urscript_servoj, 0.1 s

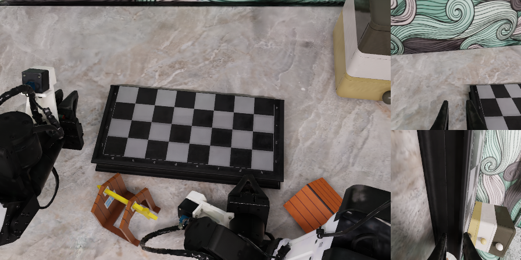R joints 64 108 28 28 63 -44, 262 -97 38, 93 -11 -35, 35 0 94, 19. L joints -16 86 20 51 -10 -2, 380 222 138, 96 -11 -25, -11 -99 -1, 20. Camera -24 -11 731, 50 1 -87, 1 -100 -1
servoj([1.1257, 1.8806, 0.4918, 0.4917, 1.0979, -0.7698]) # right
rq_move(201) # right
servoj([-0.2807, 1.4990, 0.3512, 0.8843, -0.1739, -0.0329]) # left
rq_move(201) # left

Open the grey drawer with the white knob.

servoj([1.1276, 1.8573, 0.4851, 0.5014, 1.0920, -0.7775]) # right
rq_move(200) # left
